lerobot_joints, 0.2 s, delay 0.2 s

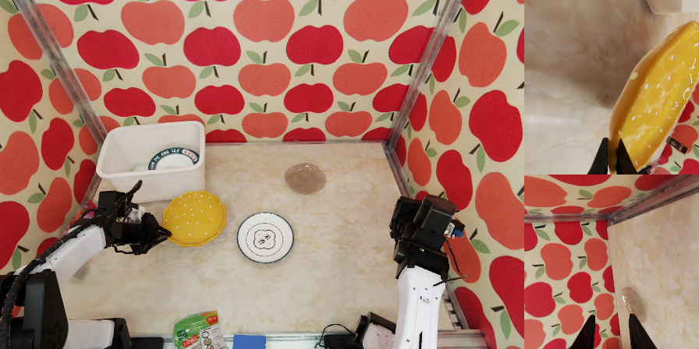R joints -28 48 39 -19 -12 84, 288 -413 220, 86 -22 -46, -45 11 -89, 32. L joints 4 76 42 -31 33 -40, 289 230 83, 38 -52 -76, 45 -62 65, 9. Camera -140 -54 858, 64 0 -76, -1 -100 -1
{"right_j1.pos": -27.7, "right_j2.pos": 47.8, "right_j3.pos": 39.0, "right_j4.pos": -19.2, "right_j5.pos": -12.1, "right_j6.pos": 83.9, "right_grip.pos": 34, "left_j1.pos": 3.6, "left_j2.pos": 76.5, "left_j3.pos": 41.6, "left_j4.pos": -30.5, "left_j5.pos": 33.3, "left_j6.pos": -39.9, "left_grip.pos": 10}

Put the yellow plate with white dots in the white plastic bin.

{"right_j1.pos": -27.7, "right_j2.pos": 47.8, "right_j3.pos": 39.0, "right_j4.pos": -19.2, "right_j5.pos": -12.1, "right_j6.pos": 83.9, "right_grip.pos": 35, "left_j1.pos": 4.5, "left_j2.pos": 76.3, "left_j3.pos": 42.2, "left_j4.pos": -31.3, "left_j5.pos": 35.4, "left_j6.pos": -37.9, "left_grip.pos": 0}
